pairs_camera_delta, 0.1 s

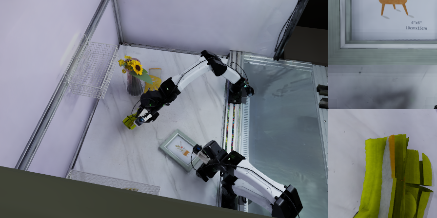R -123 51 1379, -63 53 58, -69 -72 -9, 32. L 191 274 1281, -31 30 90, 66 -61 44, 94. Camera 1264, 0 -55 -84

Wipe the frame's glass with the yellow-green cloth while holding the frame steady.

R: position x=-8 y=-4 z=-18 rotation rx=-1.9 ry=-2.9 rz=+1.8 grip=-3 | L: position x=-10 y=-20 z=+0 rotation rx=+5.0 ry=-1.8 rz=+2.2 grip=+1
